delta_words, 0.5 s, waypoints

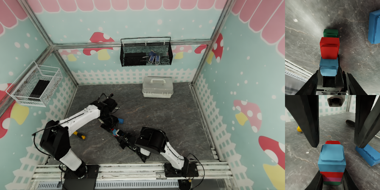R -189 860 315, -81 22 55, 56 0 83, 31. L -205 797 334, 19 97 -14, 54 1 84, 48. Camera 898, -1 79 62, 100 1 0

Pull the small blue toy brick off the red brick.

R tipaway 0 close 31 L right 2 up 10 near 5 tipaway 1 cw 2 tipright 1
